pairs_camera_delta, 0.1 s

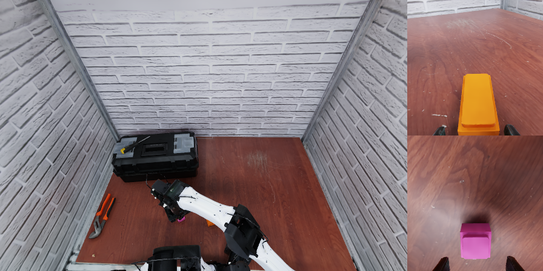R -105 343 833, -3 59 80, 87 -38 31, 48. L 167 415 789, 43 -51 75, 90 32 -30, 48. Camera 891, -3 -69 -72

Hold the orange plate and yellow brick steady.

R: position x=-1 y=-2 z=-1 rotation rx=+0.2 ry=-0.1 rz=+0.1 grip=+1 | L: position x=+0 y=-1 z=-1 rotation rx=-0.2 ry=+0.3 rz=-0.2 grip=-1
